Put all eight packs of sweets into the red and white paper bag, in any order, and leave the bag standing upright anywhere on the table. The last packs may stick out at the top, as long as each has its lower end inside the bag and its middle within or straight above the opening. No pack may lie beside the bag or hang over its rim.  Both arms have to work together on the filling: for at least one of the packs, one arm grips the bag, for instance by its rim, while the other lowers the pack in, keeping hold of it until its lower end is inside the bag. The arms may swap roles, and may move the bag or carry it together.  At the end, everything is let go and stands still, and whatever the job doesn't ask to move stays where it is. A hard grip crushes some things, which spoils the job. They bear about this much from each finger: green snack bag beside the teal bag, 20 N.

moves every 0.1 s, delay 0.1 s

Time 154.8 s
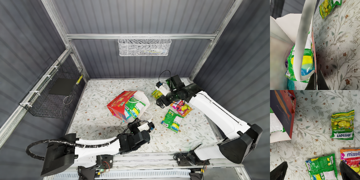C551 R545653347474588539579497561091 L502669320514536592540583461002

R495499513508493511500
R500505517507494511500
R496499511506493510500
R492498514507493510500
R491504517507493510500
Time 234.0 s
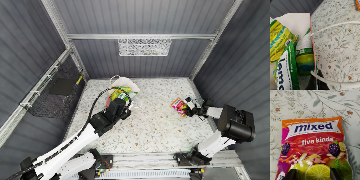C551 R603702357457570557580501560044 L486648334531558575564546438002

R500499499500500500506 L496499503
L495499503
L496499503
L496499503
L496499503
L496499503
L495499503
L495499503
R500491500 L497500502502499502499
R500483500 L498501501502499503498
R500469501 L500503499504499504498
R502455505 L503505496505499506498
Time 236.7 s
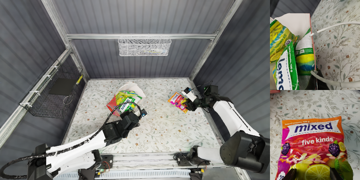C551 R586665347457578546576503565044 L495657327523550584554565446002

R474461494501500496500 L502508495505498505498
R480465497502501497500 L500505497504497504498
R481464497502502497500 L500504498504497504498
R480465496501502496500 L500504498505497504498
R473461494501501496500 L500506496505497505498
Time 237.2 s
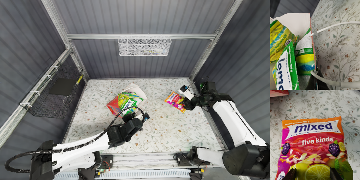C551 R577656343459581542574504567044 L498660325521547586550570449002

R480465497503502497500 L499503498504497503498
R481466496503503497500 L498502499504497503498
R479467495502503497500 L497502499504497502498
R471464493502501497500 L498503498504497503498
R478468498503502498500 L497501500504497502498
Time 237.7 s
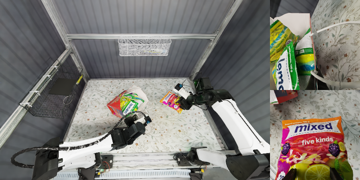C551 R566647338461584538572503569044 L499663323519544588546575452002

R478472497502503498500 L496499501503497501498
R476475496501504497500 L496498501503497501498
R468473494501502497500 L496498501502497501498
R476478499502503498500 L496497501502497501498
R476481500502504498500 L495496502502497500498
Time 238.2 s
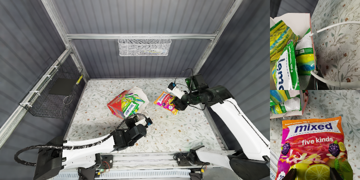C551 R553638331462586534570502572044 L500665322518543588544577454002

R473482498502505497500 L495495502502497500498
R463479496502503497500 L495495502502497500498
R472480500503504499500 L495495502502497500499
R474482501503505499500 L495495502502497500498
R471483499502505498500 L495495502502497500498
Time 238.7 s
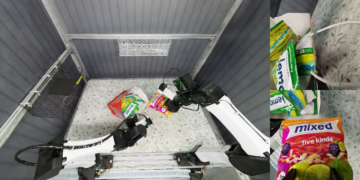C551 R542634325465589530568502573044 L500665322518543588544577454002

R464481496502503498500 L495495502502497500498
R469484499503503500500 L495495502502497500498
R476486501503505500500 L495496502
R480487502503505500500 L495496502
R478485503504504500500 L495496502
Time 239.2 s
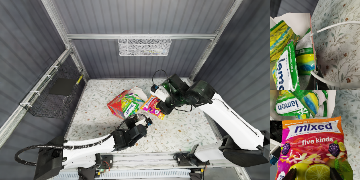C551 R531631320468591527568502573044 L500665322518543589544577454002

R479487503504503501500 L496496502
R482488505504503501500 L496496501
R485489506505503501500 L496496501
R485489507505503501500 L497496501
R486489506505502501500 L498497501
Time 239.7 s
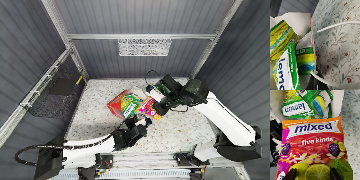C551 R525630318470592526568502573044 L499665322516542589544577455002

R485489507505502501500 L499497501
R485490507505502501500 L500497501
R487491507505502502500 L500497501
R490492508505502502500 L500497501
R492492509505502502500 L500497501
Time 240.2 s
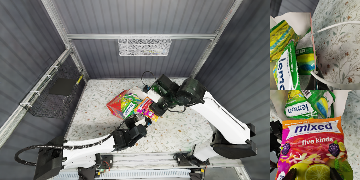C551 R523629317471592525568501573044 L499665322516542589545578455002

R492491510505502502500 L500497501
R492491510506502503500 L501497501
R491492511506502503500 L501497501
R492493509505501503500 L501497501
R492494508504501503500 L501497501
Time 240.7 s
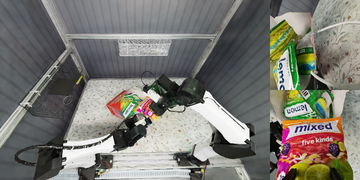C551 R522628317472592527569500572044 L499665322516542589545578455002

R494495506503500502500 L501497501
R497498503 L501497501
R499499501 L501498501
L501498501
L501498500
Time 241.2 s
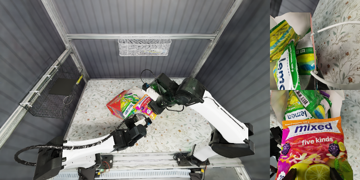C551 R521627319470590530570499572044 L499665322516542589545578456002

L501498500
R495504492495503503500 L501498500
R489508486490506506500 L501498500
R484511480485509509500 L501498500
R482514476482510510500 L501498500
R479516482483509511500 L501498500
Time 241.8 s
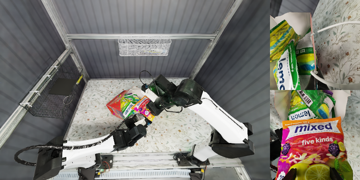C551 R518628316467591526573507568044 L499665322516542589545578456002

R476517489486508511500 L501498500
R474516502491506509500 L501497501
R471514511495503508500 L500497501500500498498
R469513519498501506500 L499495502499500498498
R468515523499501504500 L498493503498500497498
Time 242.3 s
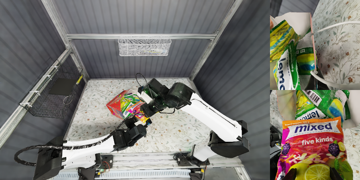C551 R509635316461590518577521560044 L499665323515542589545578456002

R470512525501501504500 L499493503498501497498
R470507526503501506500 L502492502497502496498
R469508528504501506500 L507491500497504495498
R471508528505501506500 L509490499497505495498
R481502521504500505500 L510491499497505495498
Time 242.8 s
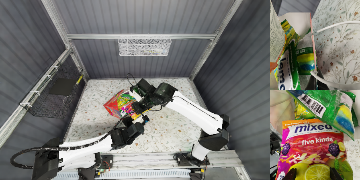C551 R498640322459589519576523560044 L494664325512543590547577457002

R480504523505501505500 L512491498497506495498
R480507524505501504500 L514491497497507495498
R479510527505501504500 L514491497496507494498
R481510525505501503500 L516492496496507495498
R483512524505501502500 L517492496497508495498
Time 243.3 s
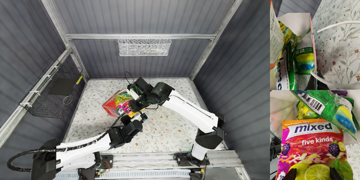C551 R494640326455587521575524561044 L492663326509544590550576458002

R484513524505501502500 L519492494497509495498
R483514525505501502500 L519492494497509495498
R482514527505501502500 L520492494497509494498
R481515528505501502500 L520492494497509494498
R481516528506501502500 L521492493496510494498
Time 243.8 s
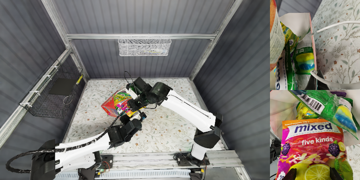C551 R492640327454586522575525561044 L490662327508544590551576458002

R481516528506501502500 L522492493496510494498
R483516527506501501500 L524492492496511494498
R484516526505501501500 L525493491497511494498
R485515526505501501500 L525493491497511495498
R486515525505501501500 L526493491497512495498
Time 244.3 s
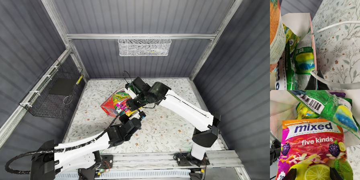C551 R490640328453586522575525562044 L489662328507544590552575459002

R486515525505501501500 L526493490497512495498
R486515525505501501500 L526493490497512495498
R487515525505501501500 L526493490497512495498
R487515525505501501500 L526493490497512494498
R497509516505501500500 L526493490497512494498
R508504507504501499500 L526493490497512495498
R508504507504501499500 L526493490497512495498
R518498499503502498500 L526493490497512494498
R528492491502502497500 L526493490497512494498
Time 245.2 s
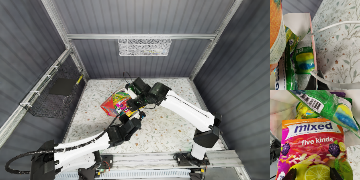C551 R491641328453585523574524562044 L489662328507544589551575459002

R526491491502502498500 L525493491497511494498
R531484486501501498500 L523493495497510494498
R534478482501501497500 L518494498498507494498
R529481484 L511497500499504496498
R532476484503500497500 L506499501500502497498
